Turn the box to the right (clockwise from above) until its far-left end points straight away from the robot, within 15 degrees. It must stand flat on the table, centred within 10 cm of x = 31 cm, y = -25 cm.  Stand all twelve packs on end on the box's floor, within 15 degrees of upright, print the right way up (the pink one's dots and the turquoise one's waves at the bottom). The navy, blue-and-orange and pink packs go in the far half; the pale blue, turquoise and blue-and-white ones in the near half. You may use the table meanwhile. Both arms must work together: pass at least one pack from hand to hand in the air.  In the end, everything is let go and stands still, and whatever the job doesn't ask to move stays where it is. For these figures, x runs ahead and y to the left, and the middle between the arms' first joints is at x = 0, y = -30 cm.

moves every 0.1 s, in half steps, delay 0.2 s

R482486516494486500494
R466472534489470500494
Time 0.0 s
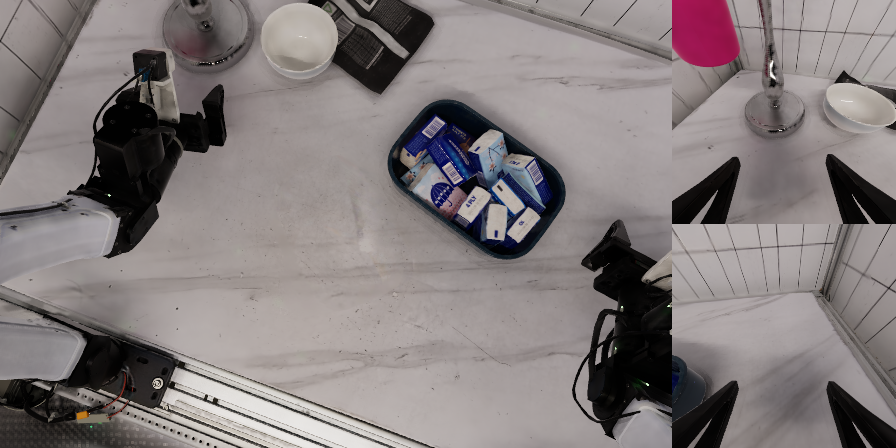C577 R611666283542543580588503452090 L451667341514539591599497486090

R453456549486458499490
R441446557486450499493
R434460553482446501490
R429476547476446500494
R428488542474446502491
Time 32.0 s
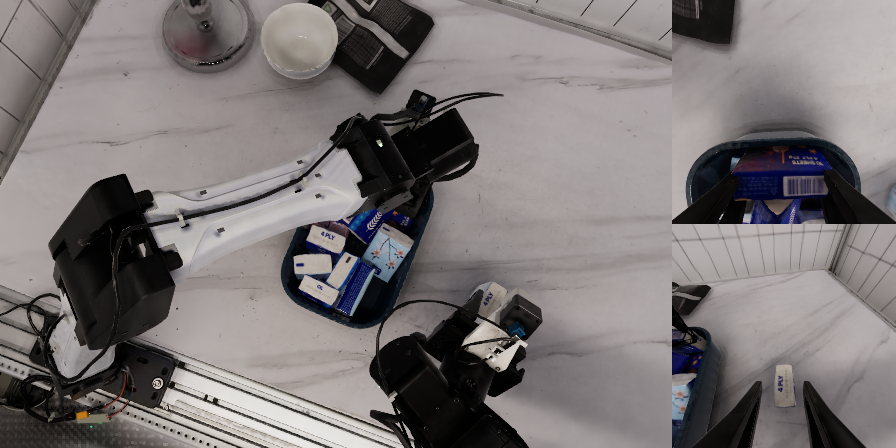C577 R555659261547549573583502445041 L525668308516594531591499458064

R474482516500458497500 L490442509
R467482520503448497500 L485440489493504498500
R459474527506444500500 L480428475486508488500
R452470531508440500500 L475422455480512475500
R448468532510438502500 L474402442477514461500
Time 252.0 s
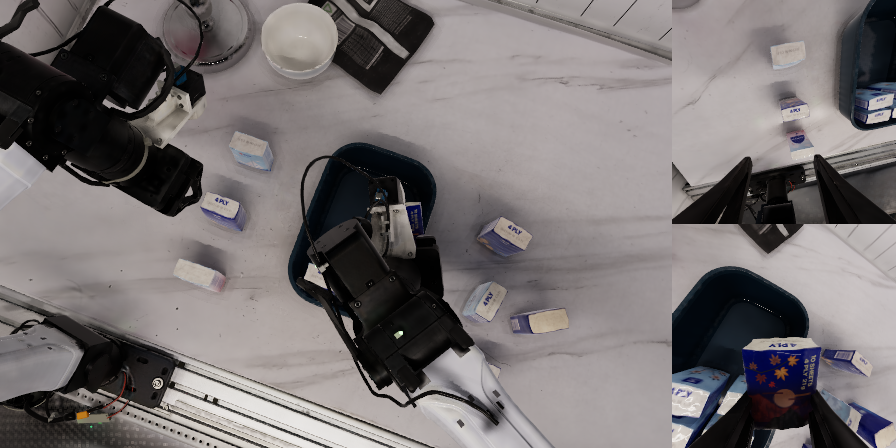C577 R527661281520577561596471505044 L455646296513599503587490452065

R492446515546478493490 L590494485472476488500
R492448512546476493490 L590494480468472489500
R493448510544478495490 L587492479468472489500
R493446510544478495490 L591490478467472487506
R490442509544478495490 L590492477465472489506
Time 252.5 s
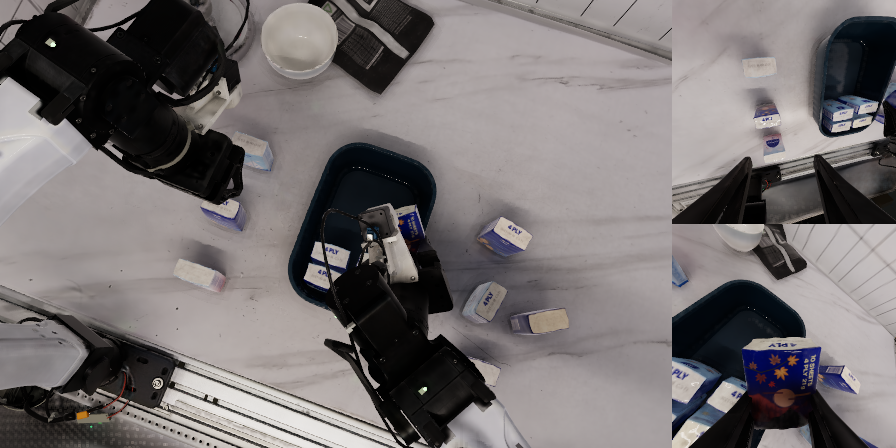C577 R528660280513563576591462516044 L471643296520598493591479464065

R491444508543478496490 L589492475465474489500
R491444511535486500490 L590492477464474490500
R488446514528492504490 L592492475464474490500
R489450515522498507490 L589492475464474490500
R493458510518500508490 L590494474464474490500
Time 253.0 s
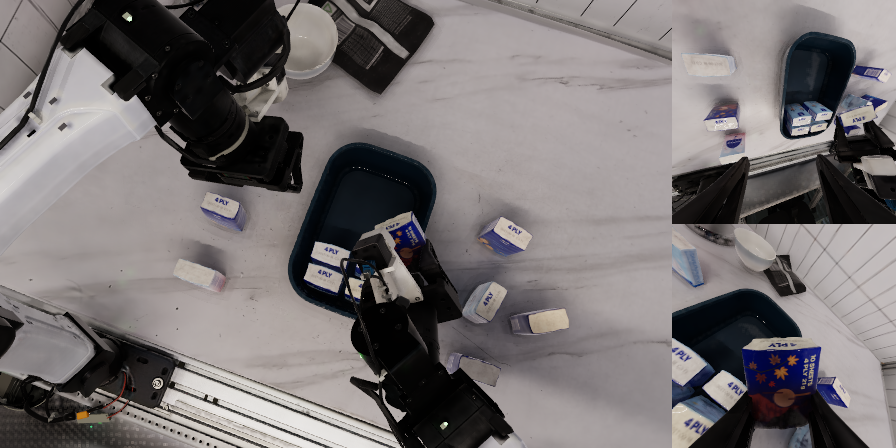C577 R528658279506551586586453522044 L488640294530594482593467482070

R495464507515502508504 L590494474464474490500
R497466506514502509500 L587494477465476492500
R498472504512502508490 L563498480472482493500
R500482503507502505490 L554500482473484495506
R500494500 L549500485476486495506
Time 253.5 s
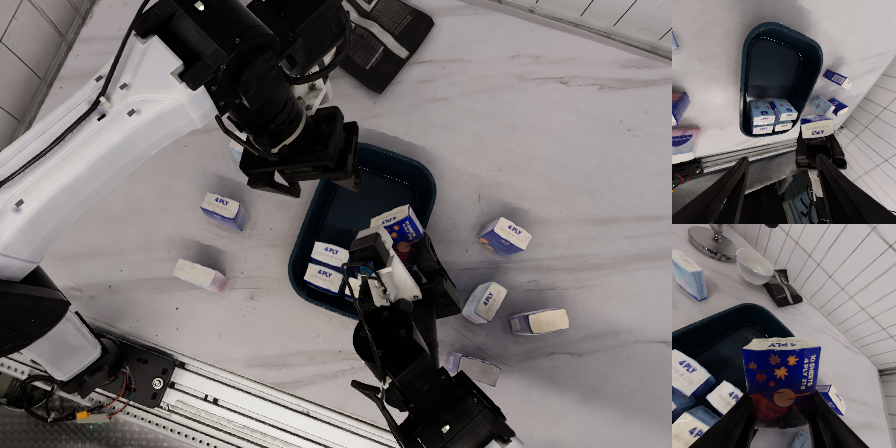C577 R527653281504546589587454520044 L504637292539588472591460500070

R500500500500500500504 L551500488479488495500
L547504486480490496500
R500502500500500500490 L540506487483492496500
L536506489485492495500
R500502500500500500504 L534508490486494497500
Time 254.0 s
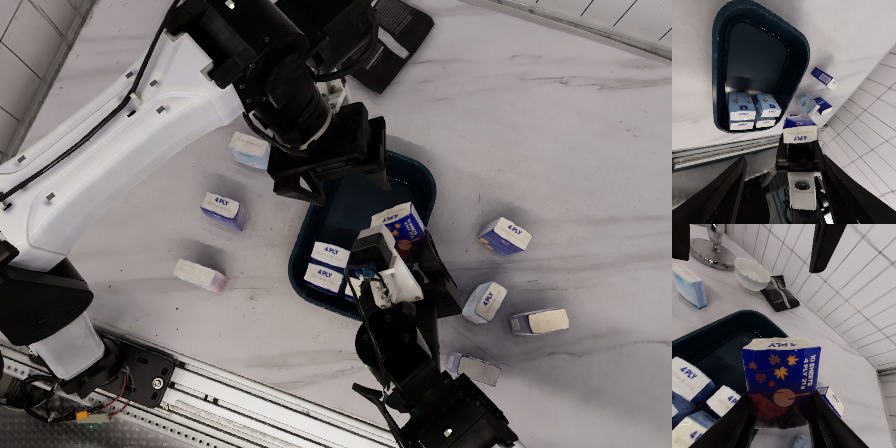C577 R527652281504544590587455518044 L511636290543584468590458511076

L534508493486496497500
R500502500500500500490 L534508493487496498500
L531510493487496498500
R500502500500500500504 L524510491490498498500
L520510492492500497500
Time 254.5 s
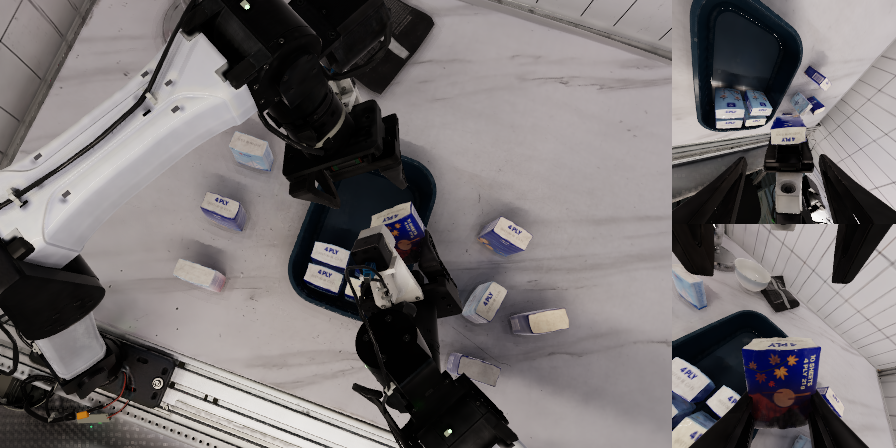C577 R527652281504544590587455518043 L514635290546582466589457516076

R500502500499500499490 L516510494493500498500
L516512494493500498500
R500502500499500499504 L513512493493502498500
L513512493494502500500
L510512493494502500500
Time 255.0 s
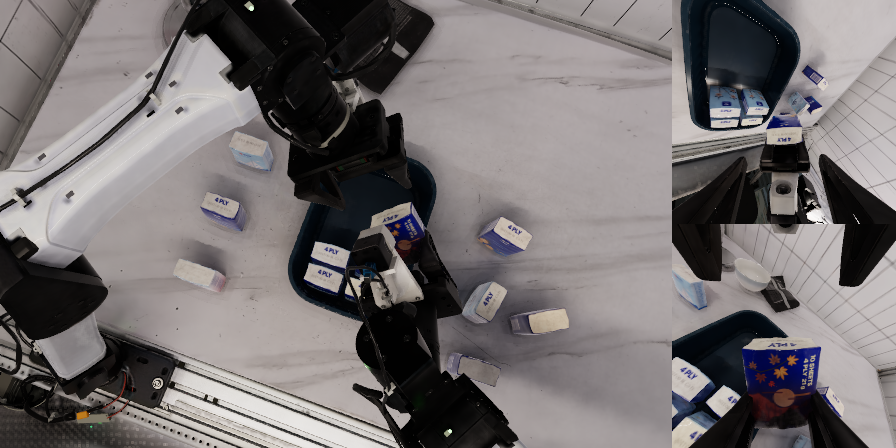C577 R527652281504544590587455518043 L515635290547581466588456517076

R500502500500500500490 L507510496
L503504497
R500502500500500500504
hold
hold
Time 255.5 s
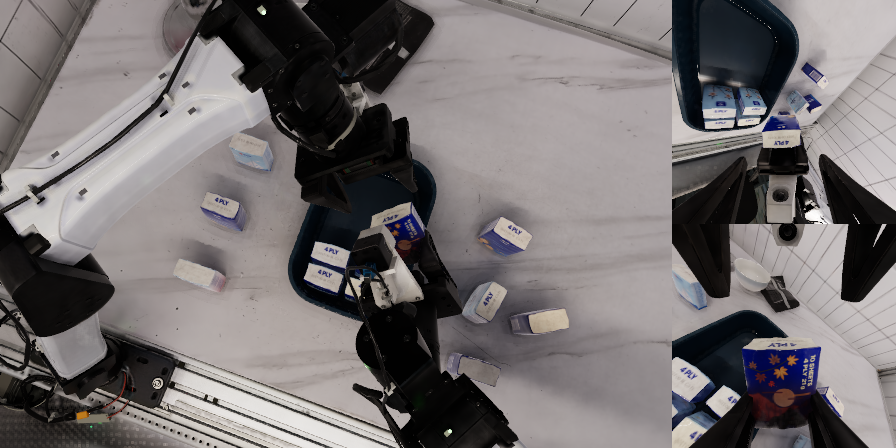C577 R527652281504544590587455518043 L517636289547580463588456517076

hold
L500508497494500503500
L503514497490502501500
L504518496486504502500
L504520496483504502500
L504514496483504499500
L502508496486506497500
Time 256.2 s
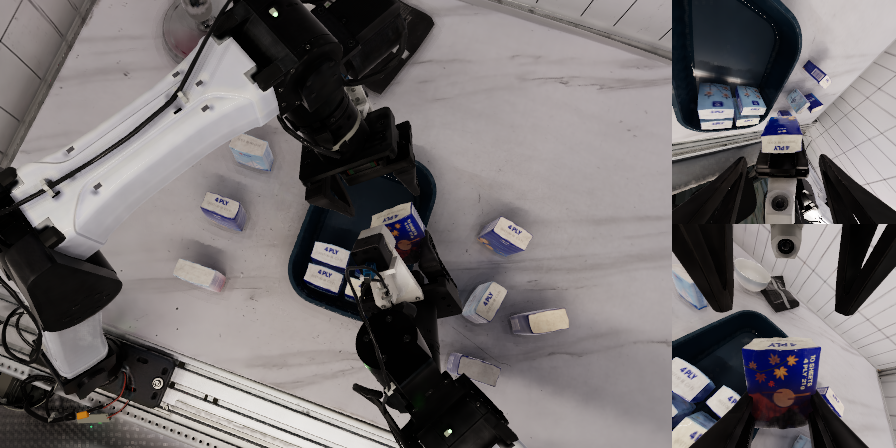C577 R527652281504544590587455518043 L518640288546578458589459519076

L500498497490504495500
L500492500496504496500
L503496497
L506504495
L510512491
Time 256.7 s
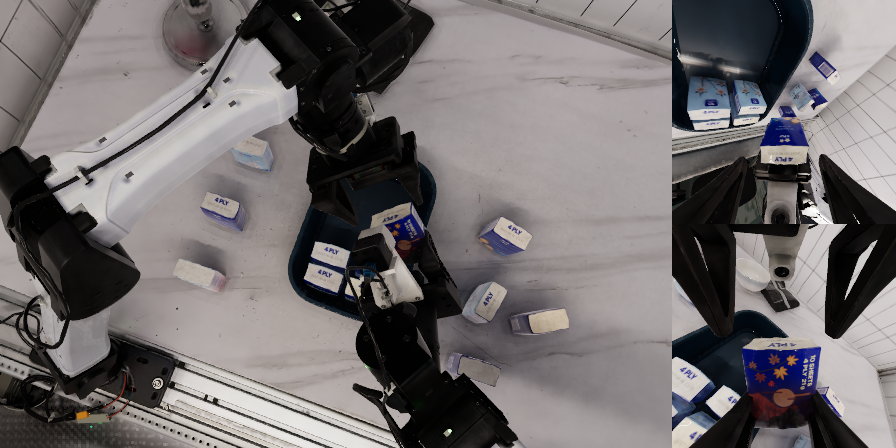C577 R527652281504544590587455518043 L519642287545575452589459520076

L510518488
L515514484
L513508485
L512498489
L509496492
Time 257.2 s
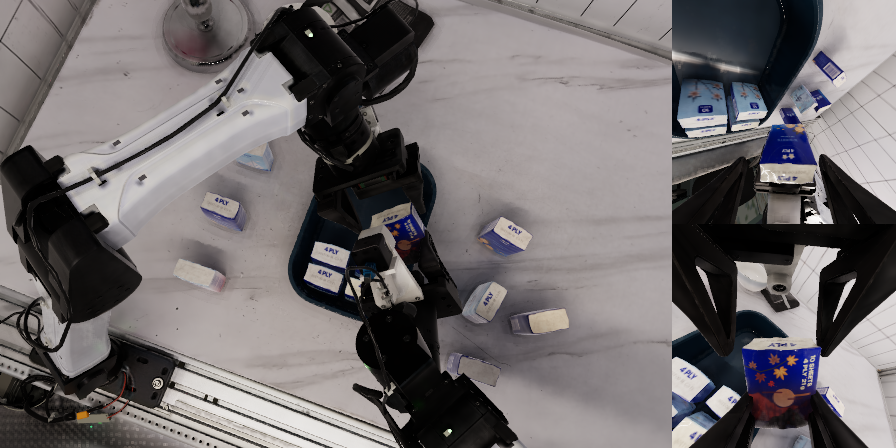C577 R527652281504544590587455518043 L521647284544575451590460520076

L509492492
L507492490
L505488493
L502484496
L499478499
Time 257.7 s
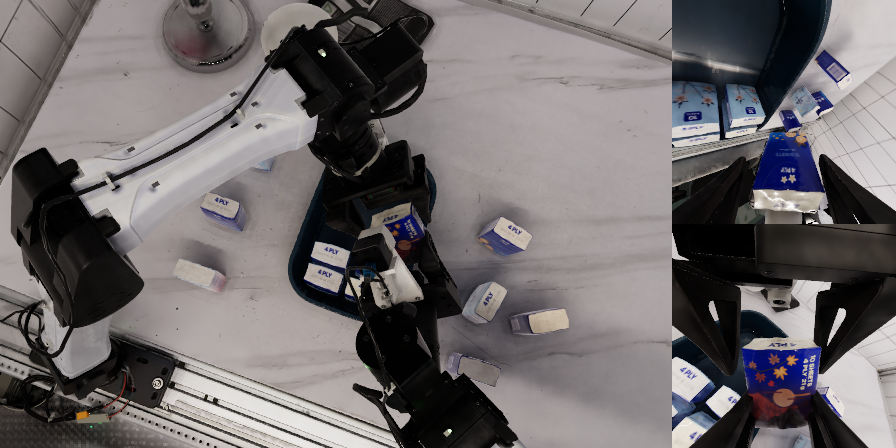C577 R527652281504544590587455518043 L523650283544575451590461520076

L497474500504498496461
L494472500503500497461
L494472500503500497479
L492474500503500497494
L492474500503500497494
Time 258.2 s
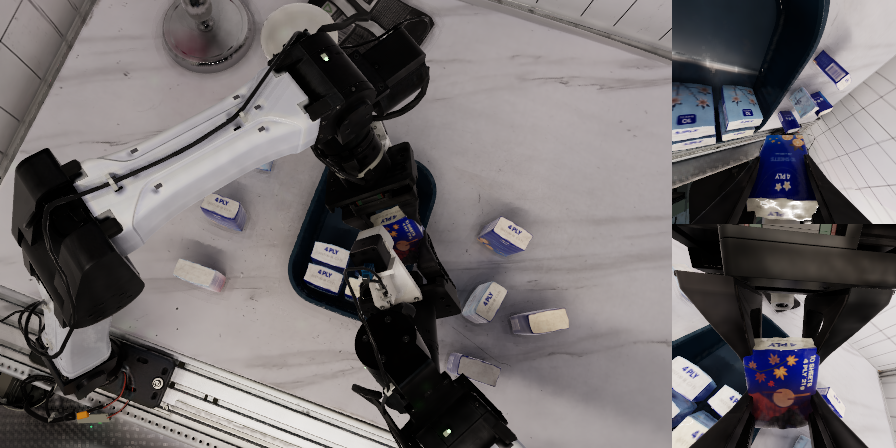C577 R526653281504544590587455519043 L524650283545575451589460521043

L492474500503500497494
L492474500503500497504
L492474500
L492476500
L493478498
R503504497 L497482497
R506506497 L499484496
R506508497 L500486494
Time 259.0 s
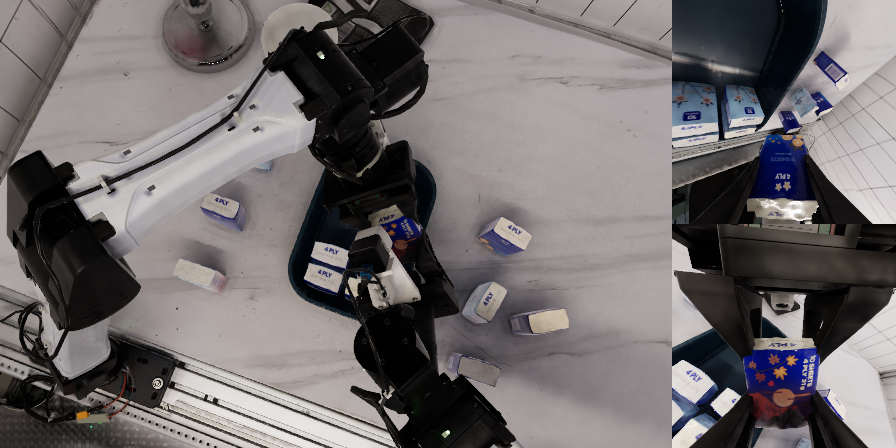C577 R525651281503542591588456518043 L523649283545576453589460520043

R506508497494500497500 L500488494
R506508497494500497500 L500488494
R504510496494500497500 L500490494
R506510495494500497500 L502490496
R507512496494502497500 L502492496
R507512496494502497500 L502494496
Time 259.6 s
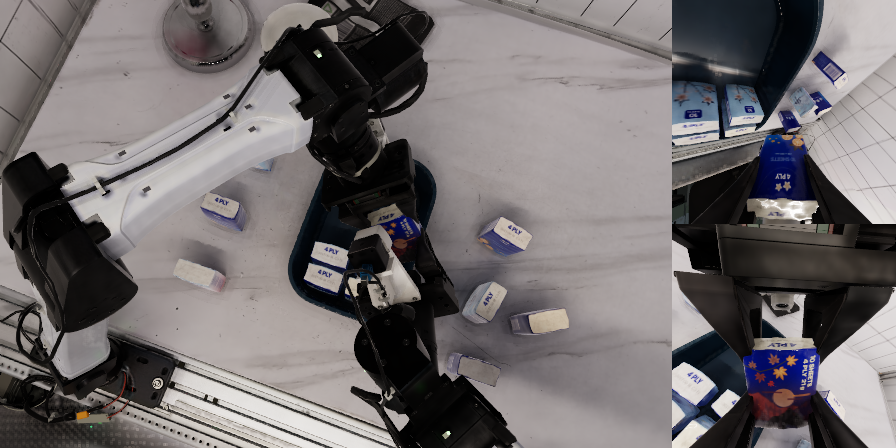C577 R525651281502542591588456518043 L523648283545576453589460520043

R507514496493502495500 L502496496
R506514495493500495500 L502496496
R507514496493502495524 L502496496
R507516496493502495524 L502496496
R506514497494500497515
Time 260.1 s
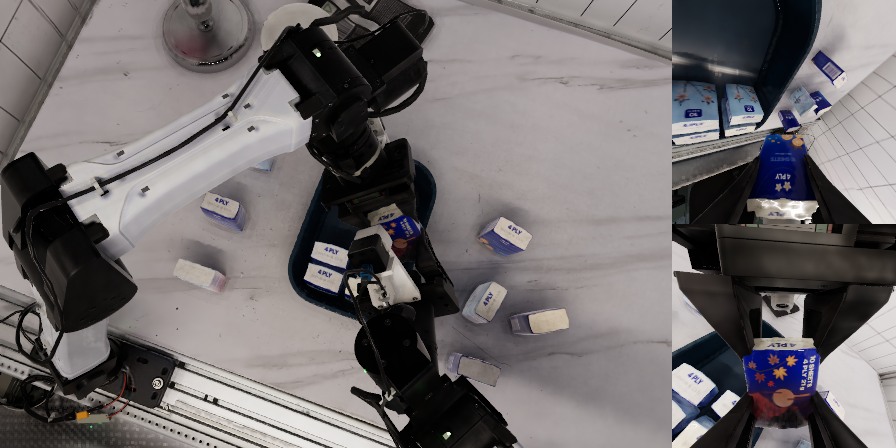C577 R525651281503542591588455518051 L523647283545575452589459519043

L505522514505496506500
R491494502 L505540520507496510500
R491492502504498504500 L505542520507496510500
R491480476 L504540519505496512500
R489466450 L502538514504496510500
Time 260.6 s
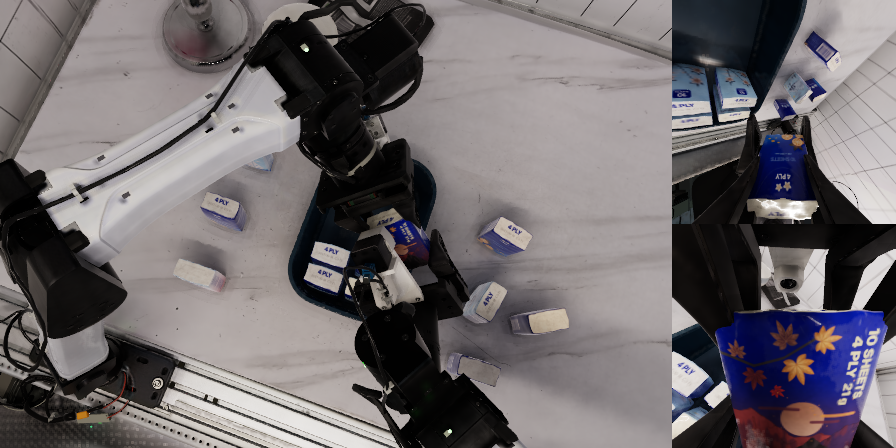C577 R527653280505546589586453519066 L523642281548572450587455519043

R492456426 L501530510502496509500
R499456431 L495516521514504509500
R508472441 L489508532525510512500
R529500449486496494500 L484504542535516517500
R540512449475484491500 L477500543539522519500
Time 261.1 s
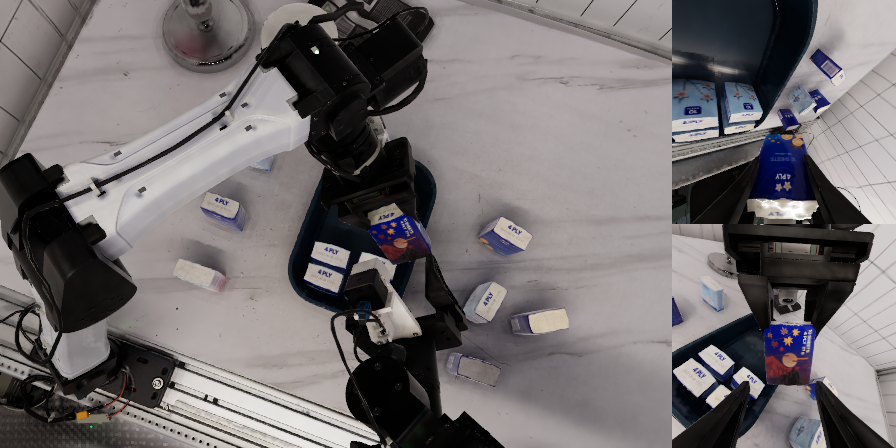C577 R524646270501543590588456520066 L523647285544578455590459517043

R545520448466472490495 L470502541540524523500
R542530445461464487495 L467506541540524526500
R533542442457456486494 L466508540539524527500
R528546436454450485500 L466508537539526527500
R525546433454448485495 L467506536541526527500
